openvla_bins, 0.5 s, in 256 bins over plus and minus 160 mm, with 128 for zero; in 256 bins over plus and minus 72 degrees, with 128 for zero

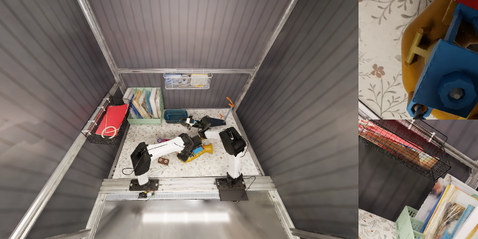R 3 9 810, -98 -19 -9, 18 -97 13, 22. L 39 273 772, 0 63 77, 60 -62 51, 15. Camera 897, -1 -63 -77

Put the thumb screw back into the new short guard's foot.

128 128 128 128 128 128 62 128 134 136 128 128 128 0
